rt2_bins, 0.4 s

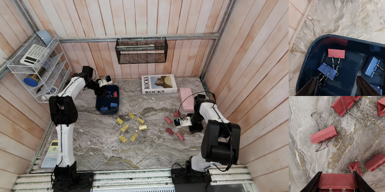R 241 -351 69, 1 5 -100, 100 0 1, 50. L 550 189 97, 30 -52 -80, -93 -34 -13, 62. Camera -142 -72 857, 64 -1 -77, -4 -100 -2

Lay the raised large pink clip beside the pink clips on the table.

0 128 128 128 128 128 128 133 128 128 128 128 128 128 76
